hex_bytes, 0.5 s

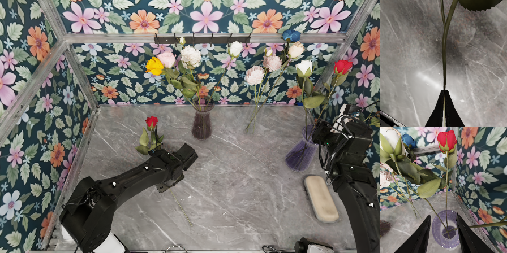R 458 578 484, 25 26 93, 95 12 -28, 46. L -98 795 384, -21 93 31, 83 0 57, 4. Camera 886, 0 77 63, 100 0 0

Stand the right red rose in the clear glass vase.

7CD4EB671C6782D71982F8B698F52B671BCC9DEFFF
